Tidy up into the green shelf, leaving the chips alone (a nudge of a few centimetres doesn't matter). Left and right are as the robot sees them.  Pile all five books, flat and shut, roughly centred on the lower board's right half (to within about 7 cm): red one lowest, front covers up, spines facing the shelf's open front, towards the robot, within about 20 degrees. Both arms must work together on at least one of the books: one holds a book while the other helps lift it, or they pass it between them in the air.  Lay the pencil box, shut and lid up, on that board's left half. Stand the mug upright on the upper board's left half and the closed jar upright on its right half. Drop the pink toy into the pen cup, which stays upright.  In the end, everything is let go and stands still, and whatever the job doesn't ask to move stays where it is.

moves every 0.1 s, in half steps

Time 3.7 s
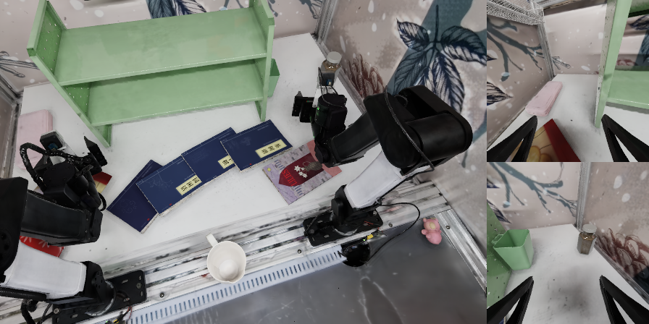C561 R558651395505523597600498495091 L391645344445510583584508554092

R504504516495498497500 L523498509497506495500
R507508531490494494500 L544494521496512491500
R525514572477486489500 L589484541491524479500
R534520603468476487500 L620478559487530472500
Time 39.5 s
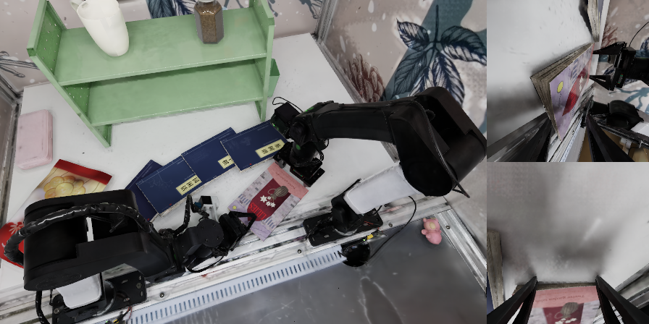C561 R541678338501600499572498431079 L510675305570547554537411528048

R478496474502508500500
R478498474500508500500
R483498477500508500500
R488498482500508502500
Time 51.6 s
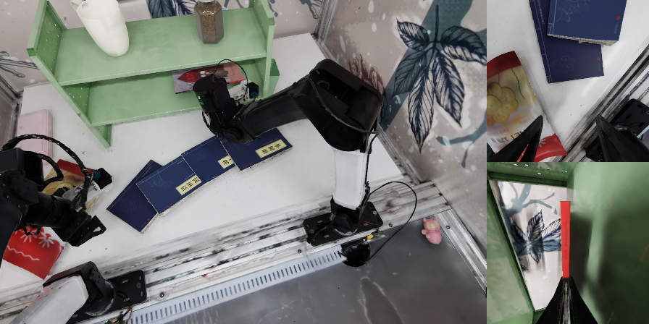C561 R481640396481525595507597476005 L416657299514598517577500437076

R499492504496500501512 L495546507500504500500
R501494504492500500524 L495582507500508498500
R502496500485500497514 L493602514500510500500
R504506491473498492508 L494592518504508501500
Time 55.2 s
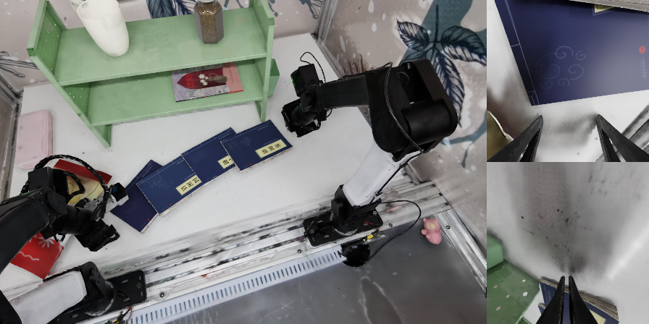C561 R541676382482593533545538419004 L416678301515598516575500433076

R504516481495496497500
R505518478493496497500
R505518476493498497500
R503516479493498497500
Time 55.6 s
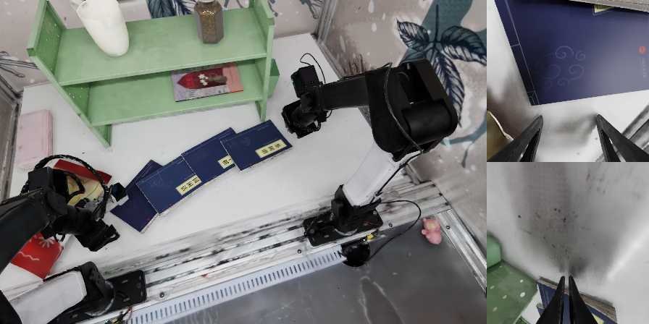C561 R541677381482593532546537419004 L416678301515598516575500433076

R503512485
R501504494
R501504494
R501504494
R503504495
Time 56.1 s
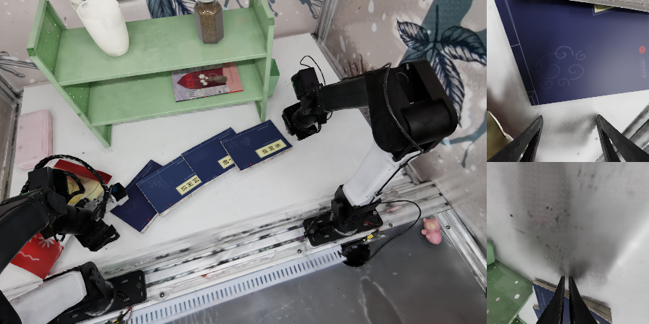C561 R541678380482593531546536419004 L416678301515598516575500433076

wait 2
L500502500
L500506500
L500506498
L500506498
L502506498
L502506498
L500506498
L500506498
L502506498
L500506498
R488500494 L505504503
R479500488 L510500510
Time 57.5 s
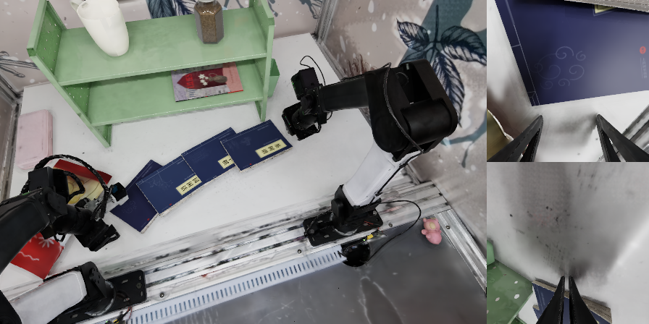C561 R541678379482593531546536419004 L416679301515598516574500433076

R471500482 L516498515
R464502477 L519500518
R464506477 L515500519
R466502475 L511502522498494500500
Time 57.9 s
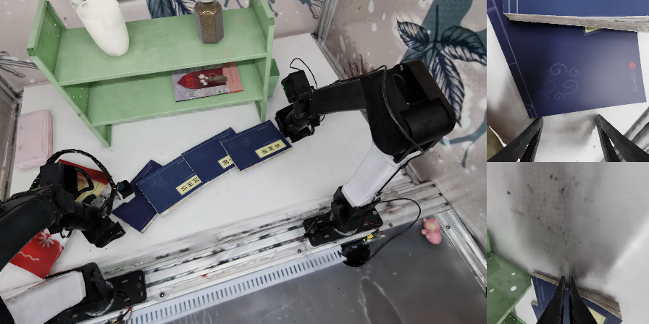C561 R535678378482593532548537420004 L419679303515598516573500431076

R467500471 L504500516498494500500
R466500467 L503494512
R464502467 L499494506
R464500467 L499494506
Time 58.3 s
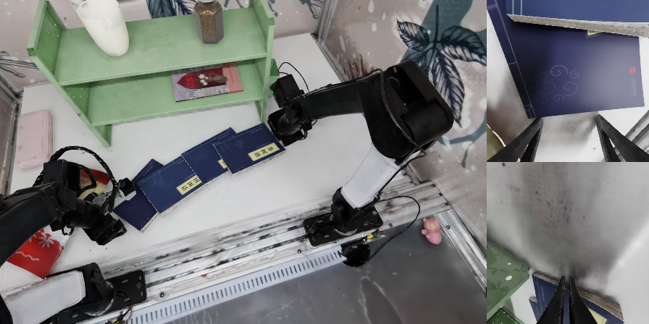C561 R530678375483593533548537420004 L419679304515598515574499432076

R463498465 L499494506
R464500467 L499494506
R464500469 L499494506
R465504471497504503500 L499494506
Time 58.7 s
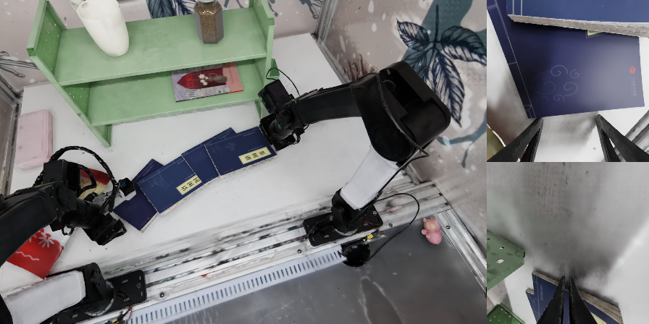C561 R524678370483593532548537420004 L419679304515598515574499432076

R463504473 L499494506
R462506476 L499494506
R460506476 L501496506
R458510477 L501500504
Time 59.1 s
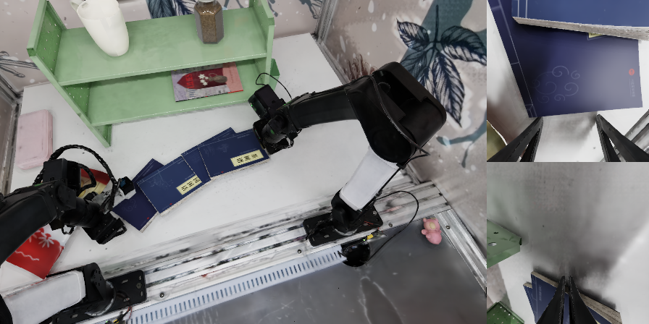C561 R519678368483593533548537421004 L419678304515598515574499433076

R469508480 L501502504
R459506472 L500504502
R458504470496502501500 L501504504
R467502473 L499504504
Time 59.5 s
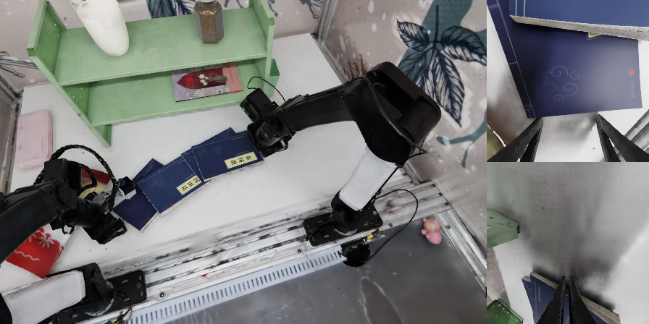C561 R515678366483592534548538421003 L420678304515598515575498433076

R480506482494502501500 L499504504
R480504482494502501500 L499504504
R480500482494502501500 L499504504
R477500479494500501500 L499504504
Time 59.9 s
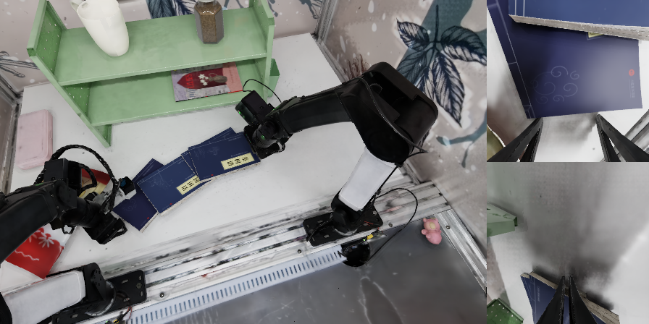C561 R513678364483592534547538421003 L420678304515598515575498433076

R479500480494500501500 L499504504
R482500484 L500504502
R487500487 L500504502
R490500490 L502504500
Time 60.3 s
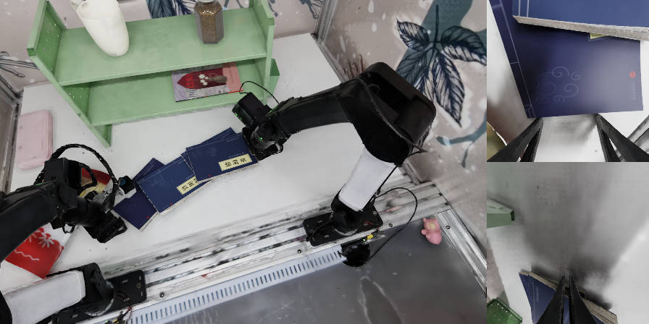C561 R512678363483593534547538420003 L419679306515598516575500433076

R490500490 L502504498
R500500500500500500500 L500500500
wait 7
R509494504
R521488510496500501500
R524482517487500497512
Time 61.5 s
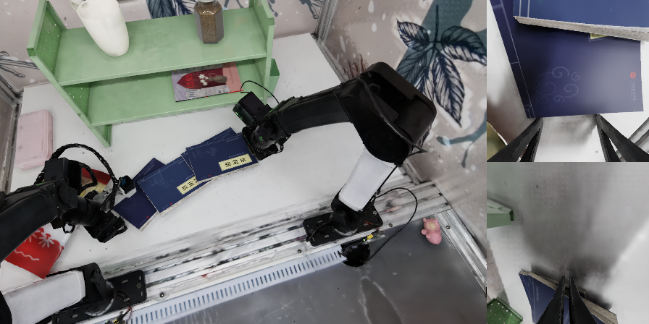C561 R512677364483593532547537420006 L419679306515598516575500433076

R526478523480498492512
R521476528472498484527
R511478528466496479520
R508484519462496476530
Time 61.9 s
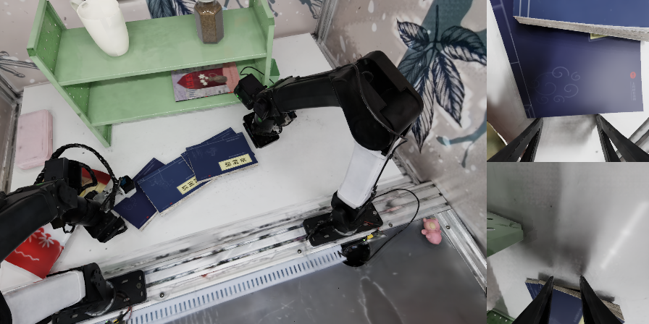C561 R513675369489598518548522415039 L419679306515598516575500433076

R515490503459496474520
R523496491464498477518
R524494486471498480508
R522492487482498486500
